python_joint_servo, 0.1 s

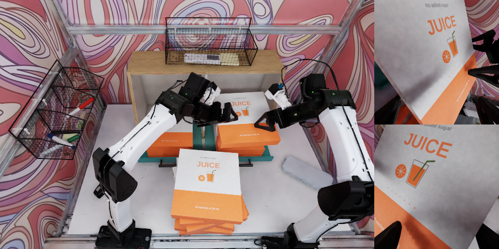R joints 3 96 109 -79 -33 -23, 356 -199 298, 32 55 -77, 58 -76 -30, 92. L joints -37 104 114 -53 27 -35, 341 -41 316, 26 -74 -62, -33 -67 67, 93. Camera -140 57 870, 63 4 -78, 6 -100 0
right.servo_j([0.053, 1.668, 1.896, -1.386, -0.567, -0.395])
right.gripper.move(0.092)
left.servo_j([-0.640, 1.821, 1.984, -0.931, 0.469, -0.604])
left.gripper.move(0.093)

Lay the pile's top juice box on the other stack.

right.servo_j([0.023, 1.765, 2.003, -1.412, -0.767, -0.471])
left.servo_j([-0.644, 1.944, 2.139, -0.822, 0.548, -0.550])
left.gripper.move(0.092)
